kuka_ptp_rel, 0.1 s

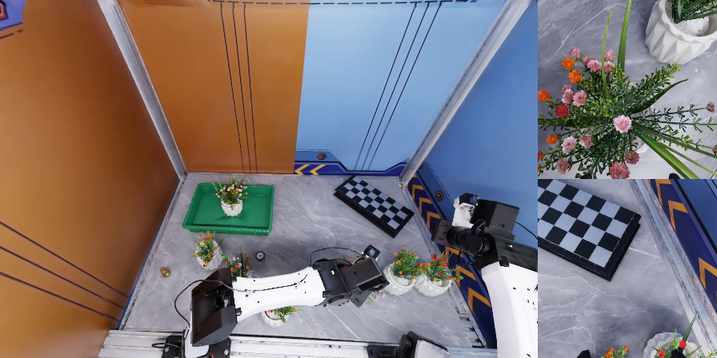R joints -21 65 69 -53 0 -1, 287 -418 265, 62 -24 -75, -36 -93 0, 46. L joints -74 110 92 -37 -11 -25, 173 -164 162, 35 -48 -80, -72 -68 10, 43. Camera -65 74 852, 68 4 -73, 4 -100 -1

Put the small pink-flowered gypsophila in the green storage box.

L: PTP_REL {A1 -0.16, A2 0.24, A3 -0.16, A4 0.27, A5 -0.07, A6 -0.12}
L: GRIP(43.8)
